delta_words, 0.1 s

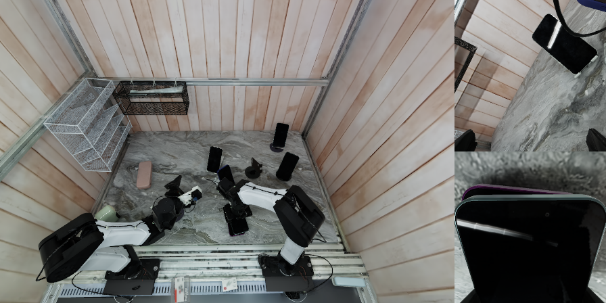R 46 863 325, 0 100 -2, 96 0 28, 71. L -180 736 422, 24 15 96, 51 82 -25, 93. Camera 888, 0 77 64, 100 0 0

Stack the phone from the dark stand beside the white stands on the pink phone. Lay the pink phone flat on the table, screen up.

R right 1 down 7 near 3 cw 1 close 41 L left 8 up 40 away 3 tipaway 7 ccw 2 tipright 5
